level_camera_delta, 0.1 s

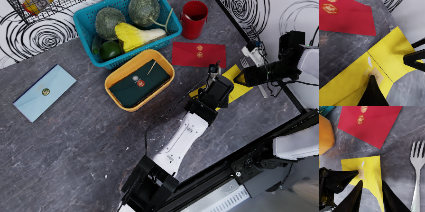R 301 687 316, -50 85 17, 83 42 35, 41. L 225 726 281, 45 71 55, 89 -40 -21, 0. Camera 743, 0 96 30, 100 0 0

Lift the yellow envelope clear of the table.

R506494506499485502495 L490526488492501506500
